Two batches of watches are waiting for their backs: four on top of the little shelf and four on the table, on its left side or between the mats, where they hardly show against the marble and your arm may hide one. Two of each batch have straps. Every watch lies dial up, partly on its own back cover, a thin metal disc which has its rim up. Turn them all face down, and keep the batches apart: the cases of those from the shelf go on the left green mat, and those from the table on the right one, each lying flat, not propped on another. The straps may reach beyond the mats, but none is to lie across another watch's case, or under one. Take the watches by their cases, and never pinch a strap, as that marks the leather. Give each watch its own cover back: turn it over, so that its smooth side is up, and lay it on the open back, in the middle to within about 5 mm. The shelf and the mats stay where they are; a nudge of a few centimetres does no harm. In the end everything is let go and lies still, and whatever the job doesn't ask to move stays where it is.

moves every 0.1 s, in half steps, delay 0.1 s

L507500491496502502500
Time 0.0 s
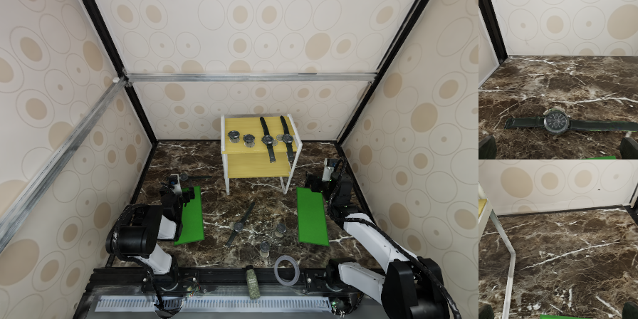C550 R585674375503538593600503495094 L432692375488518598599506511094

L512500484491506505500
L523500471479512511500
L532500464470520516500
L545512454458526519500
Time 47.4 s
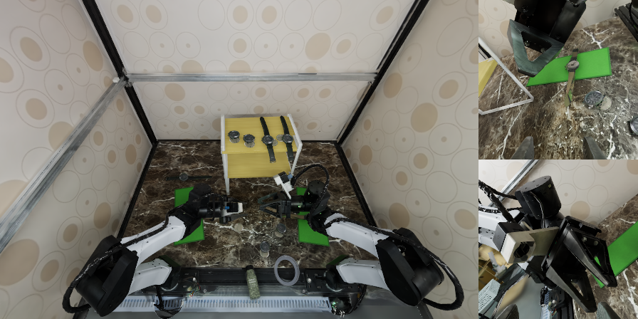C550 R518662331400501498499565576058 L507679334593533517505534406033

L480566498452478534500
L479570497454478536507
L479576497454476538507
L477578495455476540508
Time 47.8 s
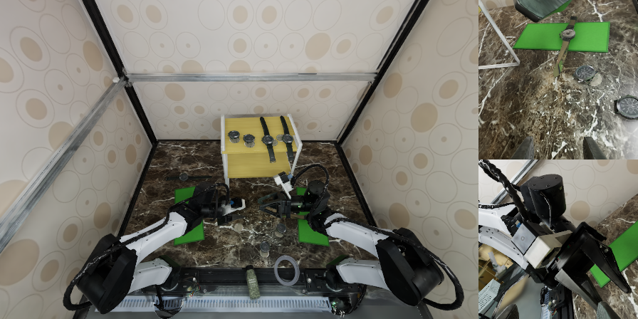C550 R518662331400501498499566576058 L504687334584551518512515402041

L477576495459476541505
L477572495461474543508
L477570495463474543505
L477564495465474545507
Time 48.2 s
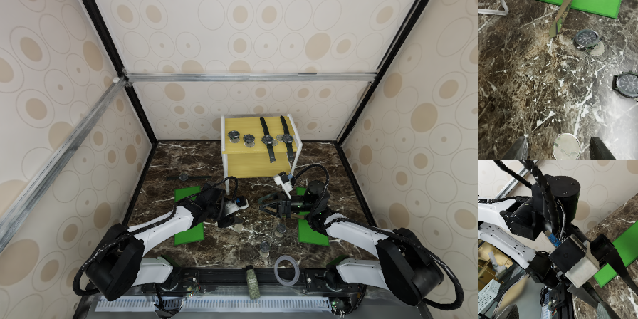C550 R518662331400501498499566576058 L502697335570570515521500402050

L477562495467474546505
L477556493470476550500
L476554489470476550500
L476552487472474554500
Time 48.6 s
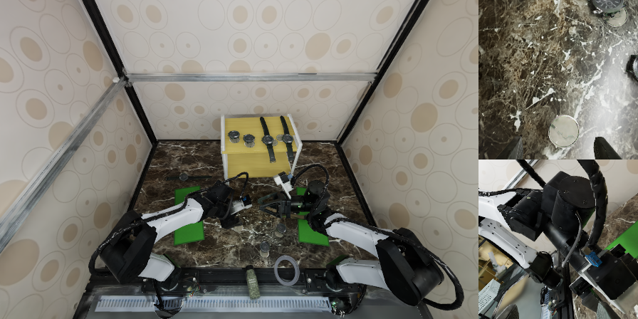C550 R518662331400501498499566576058 L501704335551585510532492405054

L474550485475474556500
L476546483477476557500
L474540483481478555500
L471532481485482544500
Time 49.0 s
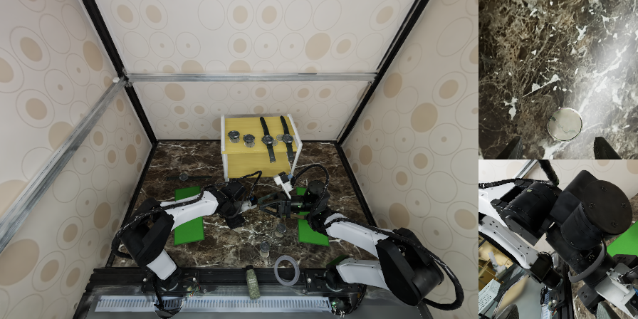C550 R518662331400501498499566576058 L501709336529596505542492410054

L473528479487482544500
L477524477488484546500
L481520480489486540500
L481520478490488535500
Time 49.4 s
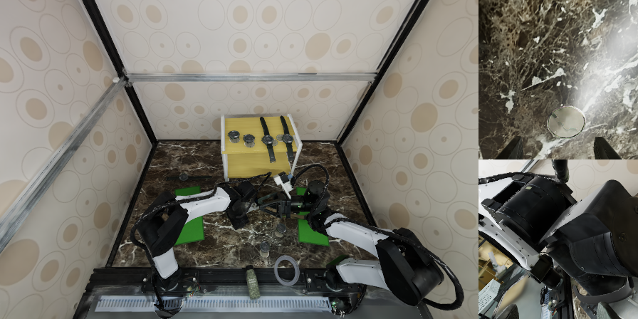C550 R518662331400501498499566576058 L502712335512599503548497412054

L473516479491490525500
L475514481492494519500
L477512481494496515500
L482510482496498513500
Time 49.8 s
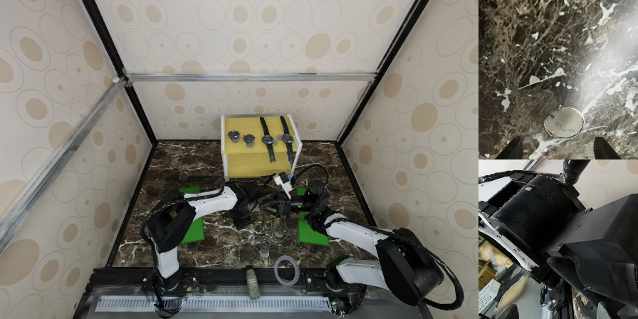C550 R518662331400501498499566576058 L501712334506600502551498414054

L484510484495498511500
L484510486495498509500
L486510488495498509500
L489508489497498506500
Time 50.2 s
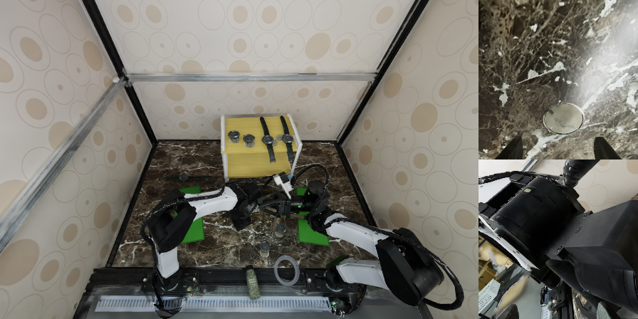C550 R518662331400501498499566576058 L500713333503600501552499414054

L491506491
L495502495
L496502497
L496502497
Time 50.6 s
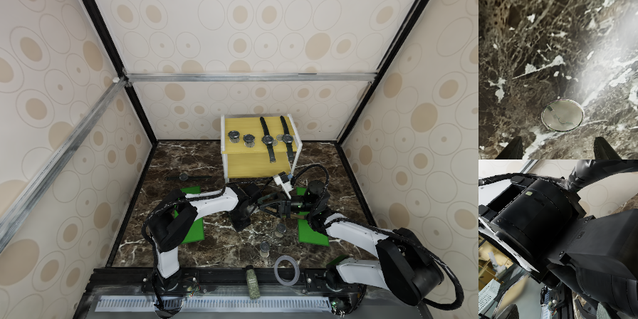C550 R518662331400501498499566576058 L499713332502600500552499415054

L498502498
L498502498
L498502498
L498502498
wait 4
R512500501 L502506500
R524500501 L502512500498500502500
R542500501 L504522498
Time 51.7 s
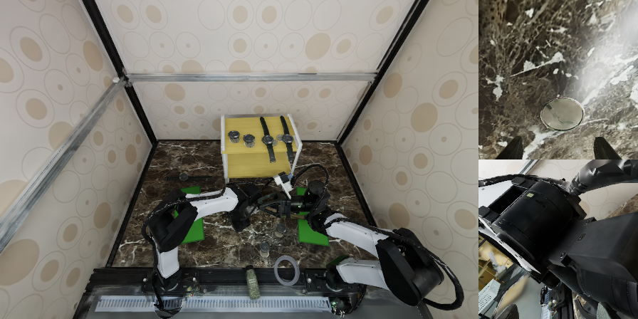C550 R519662332400501498500565576058 L499714332501600499552499415054

R552502498 L508530499
R539508491 L508526499
R534516486494494499500 L506524501
R534522484492494497500 L506520503
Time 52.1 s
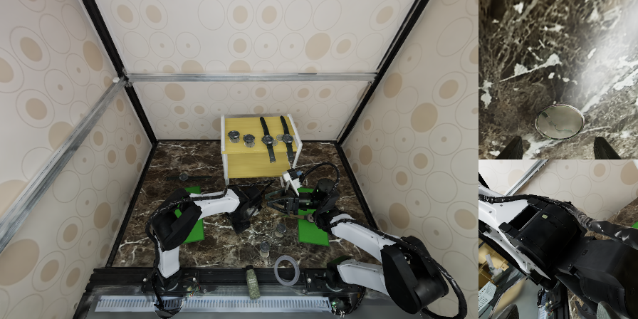C550 R525659333400500500500563578058 L499717331500600498552499414054

R536524483492494497500 L506520503
R529518486494496497500 L506518501
R522520485494494499500 L506516503
R520522485494496497500 L506514503
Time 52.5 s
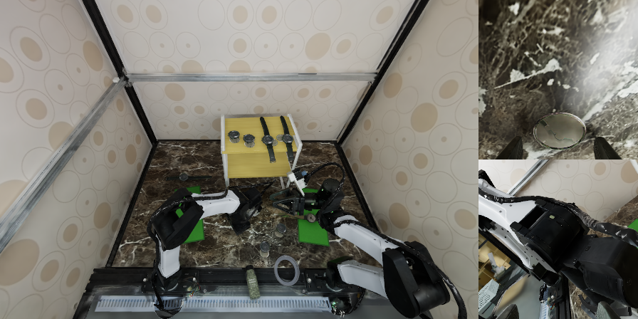C550 R529659333400500500500564577058 L499719331500600499552499415054

R523522487494496499500 L504514501
R523520487494496499500 L504516501
R521522489494496499500 L502512502500500502495
R521518489 L504510501500500502495
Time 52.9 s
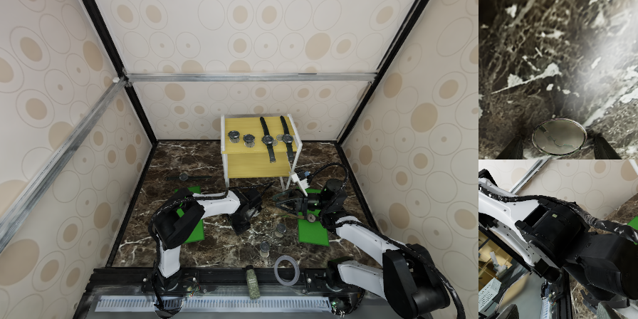C550 R532659333400500499500565576058 L499721332500600499552499415053

R515518488 L504508501500500502494
R509518489 L504506501
R504518487 L504506500
R505518489 L504506500
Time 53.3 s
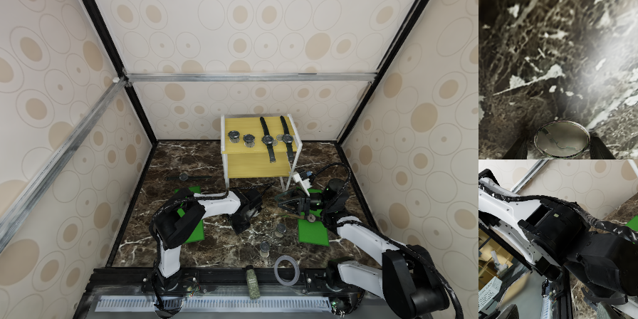C550 R533659333400500499499564577058 L499721332499600500552500414048

R505518489 L504506500
R505518489 L504506501
R505516491 L504506500
R503508496 L504506501
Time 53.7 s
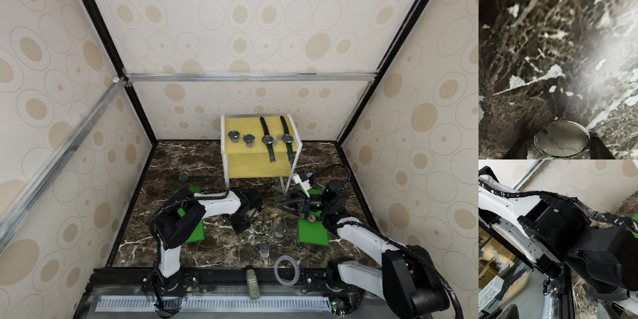C550 R534661332400500498499566575058 L499721332499600499552500415047

R502504500 L504506501
L504506501
L504506500
L506506499
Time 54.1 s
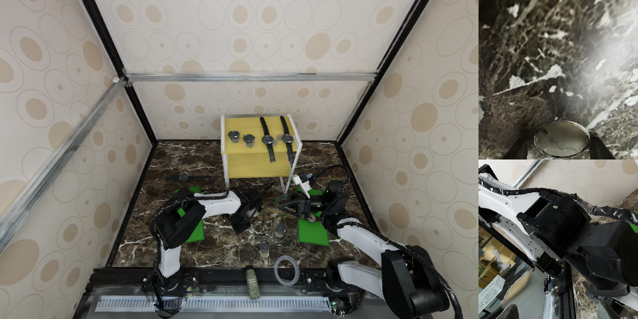C550 R534661331400500498499566575058 L499721332499600499552500415047

L510506499
L508506501500500498495
L508506501500500498495
L508506501500500498494
L506506501500500498494
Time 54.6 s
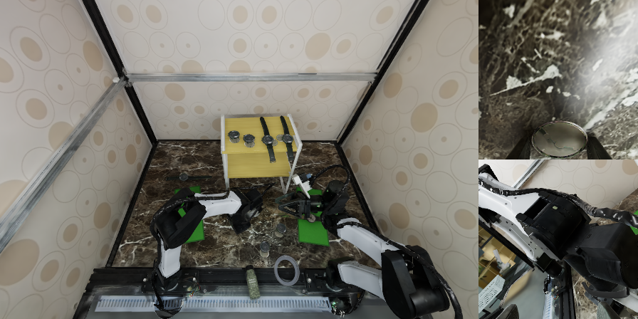C550 R534661331400500498499566575058 L499721332498600499552500415042

L506506501500500498494
L504506501500500498494
L504506501500500498495
L504506501500500498495
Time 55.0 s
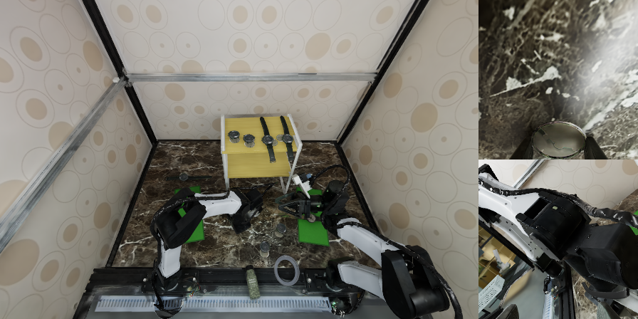C550 R534661331400500498499566575058 L500721332499600499552500415039

L504506501500500500507
L504506501
L504506501
L504506501
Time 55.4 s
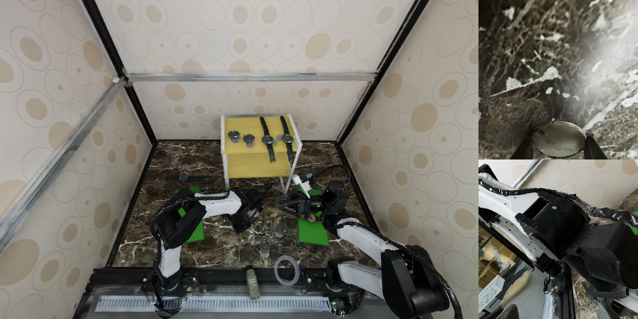C550 R534661332400500498499566575058 L500721332498600499552500415039

L504506501
L504506501
L504506501
L504506501
R502502498498500500500 L504492501
R504504498496500499500 L504476501
R503508496488500499500 L504450501
R501510494482500500500 L506424503500500496500
R495510493476500499500 L511410505504502485500
R491506493474500499500 L514402502509506475500
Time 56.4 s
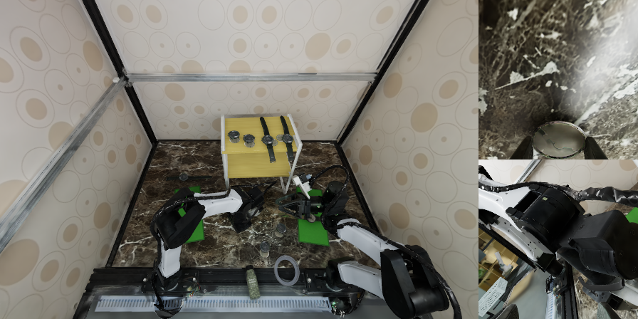C550 R535664331400501498500571570058 L500716332498600499552500414039

R486502498474500499500 L516400500511510460500
R481502496470500500500 L522406499514514450500
R480502498470502500500 L520418498513516446500
R478500501470502500500 L522424499513518444500
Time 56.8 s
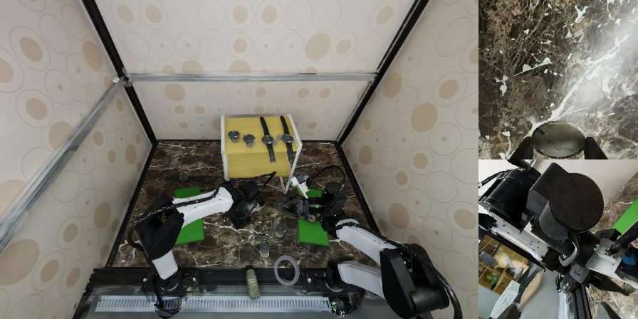C550 R533664330400501497499580560058 L502703331516599504548496413039

R476496503472504501500 L531420504517520439500
R474494505472504501500 L535416508518520437500
R474492505472504501500 L537412507520522435500
R476490505474504501500 L539410507522522435500
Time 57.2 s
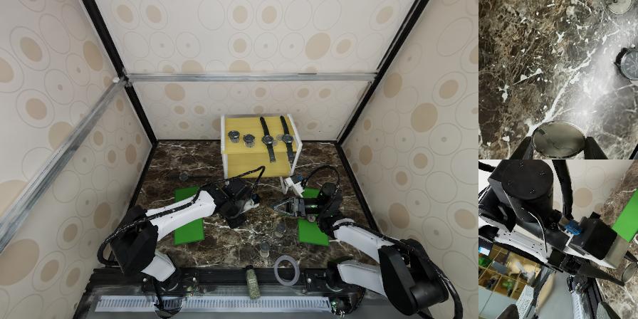C550 R529665330400501497500588547058 L503694330540591507542489410039

R477488507474504501500 L539410505524522433500
R477486507476504501500 L537408506526522432500
R477484509476504501500 L537408507526522430500
R479480511476504503500 L537406507528524430500
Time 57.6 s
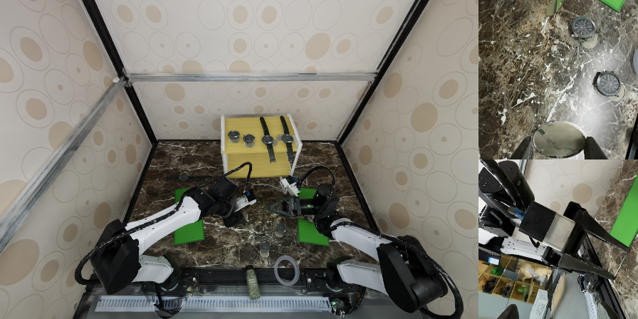C550 R526666329400502497501594533058 L505687330562578510534485407039

R479476513476504503500 L537408507529524428500
R479474513478504503500 L535406506531524428500
R479470511480502502500 L533404504533524427500
R479470511480502502500 L531400504535524427500
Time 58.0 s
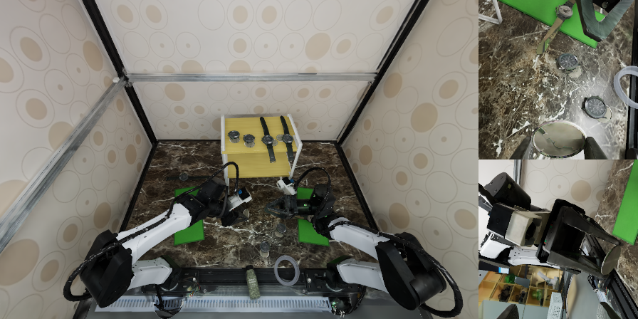C550 R524666330400503497502598520058 L507682331581558510524483404039

R481474510476502503500 L529400503537524425500
R481478510476504503500 L527402503535524427500
R485480510482504502500 L520408500533520440500
R487476510486504504500 L518408500533518443500
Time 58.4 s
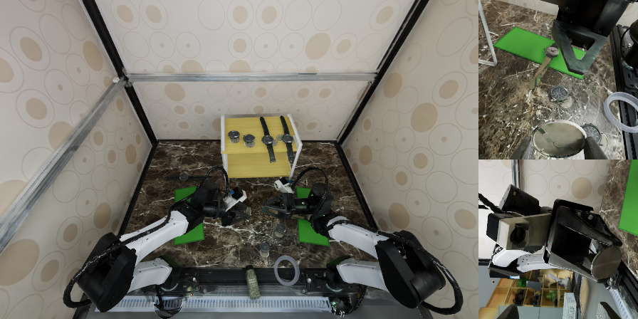C550 R522666330400503498503600507058 L510677331594534508514484402039

R487474510486502504500 L514414498533518443500
R487474508488502503500 L510426499530516450500
R485472508493502505500 L510426497531514454500
R485472508495502505500 L509418495531512458500
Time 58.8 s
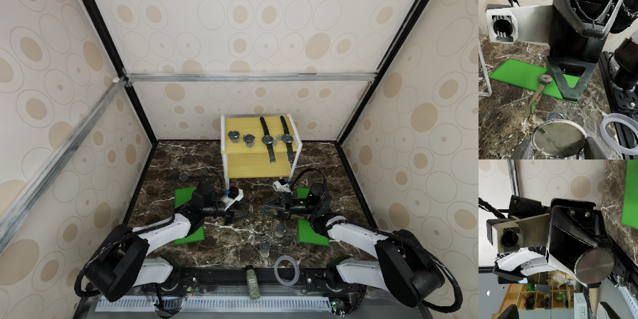C550 R521666330400503498503600498058 L512674332598517505508486401039

R487474508 L505424493530510466500
R489472509 L501436492527508474500
R491472507507502505500 L497448492524506481500
R491472507507500505500 L497460492518506486500
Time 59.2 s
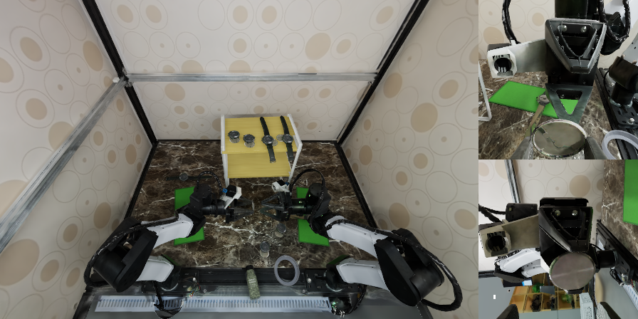C550 R520666330400503498503600494058 L513669332600506504504492400039

R491472507509500505500 L495468493517504490500
R493472507509500505500 L495470493515504490500
R495474505509500505500 L495474493515504492500
R496484502504500503500 L495476495511502493500
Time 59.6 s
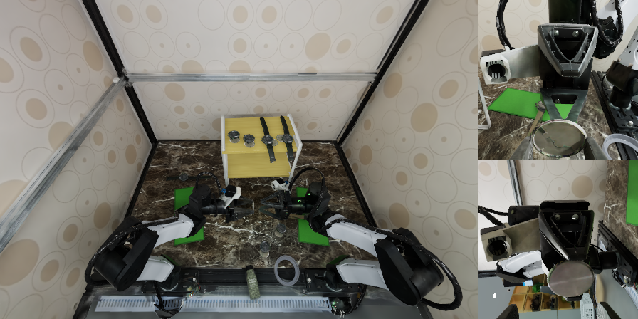C550 R519664331400502498502600496058 L514667331600503502502495400039

R498492500 L496482499509500495500
R500494500 L498488500506498497500
hold
hold
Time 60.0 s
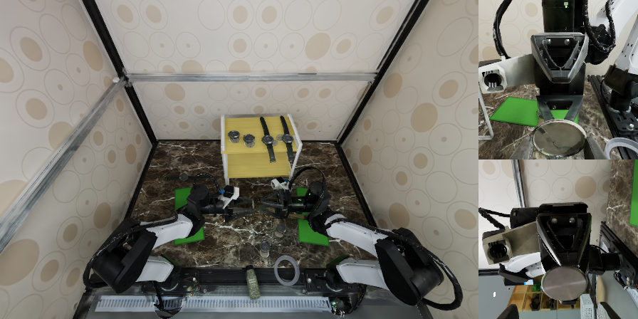C550 R519663331400501498501600497058 L513664331600501501501499400039

L500504502
L500506502
L500504502
L500504502
L500504504
L500504502
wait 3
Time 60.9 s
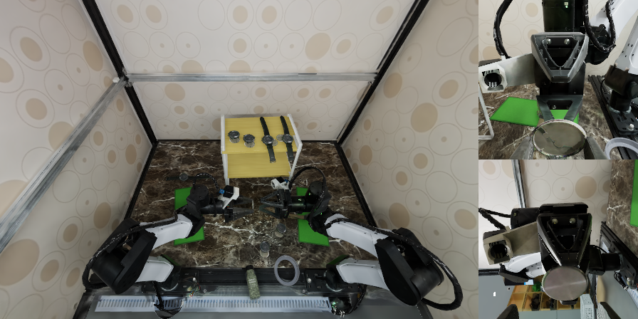C550 R519663331400501498501600497058 L513665331600501502502498400039

hold
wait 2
R494500501
R488502499
R480504500
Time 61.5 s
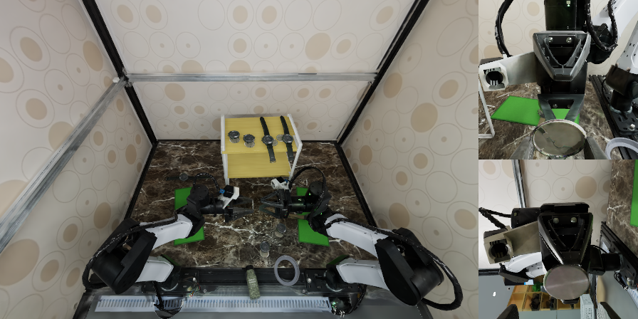C550 R519662331400501498501600497058 L513665331600501502502498400039

R476508499502502500500
R478510503
R480508504
R480508504
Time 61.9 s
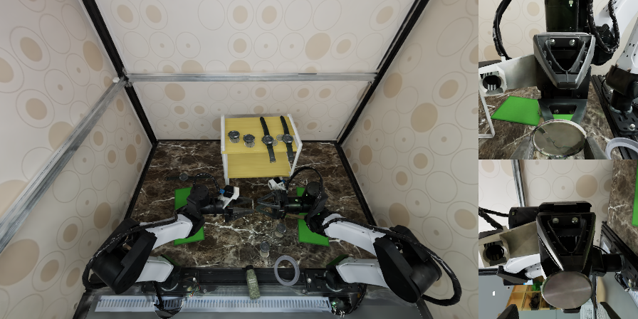C550 R516663330400501498501600497058 L513665331600501502502498400039

R480506504
R480504504
R482504504
R486504504502500500495
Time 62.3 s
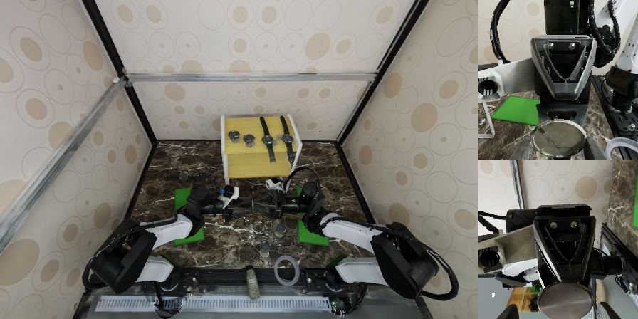C550 R513663331400501498501600498058 L513665331600501502502498400039

R490506503502500500495
R494506503502500500494
R496506500
R496504500
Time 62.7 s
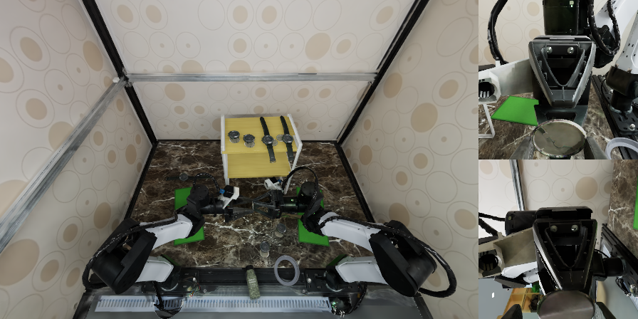C550 R512663331400501498501600498051 L513665331600501502502498400039

R496504500
R496504500
hold
R498502500500502500495
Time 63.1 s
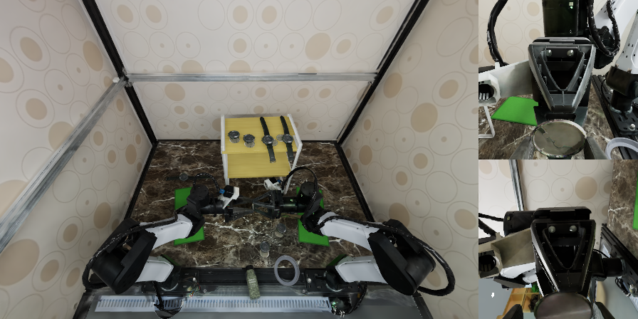C550 R512664331400501498501600498051 L513665331600501502502498400039

R500500500500500500495
R500500500500500500494
R502500500500500500494
R502500500500500500494
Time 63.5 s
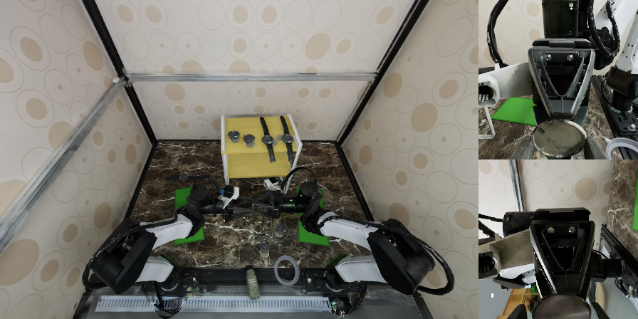C550 R512664331400501499501600498043 L513665331600501502502499400039

R502498498500500500494
R502498498500500500494
R502498498500500500494 L500504500
R502498498500500500494 L500504500
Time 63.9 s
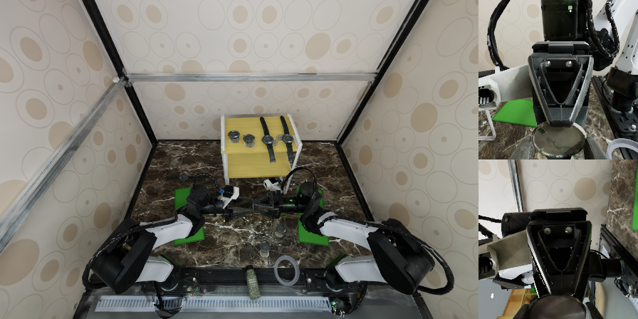C550 R512664331400502499502600498039 L513664331600500502502499400039

R502498498500500500495 L500504500
R502498498500500500507
hold
hold
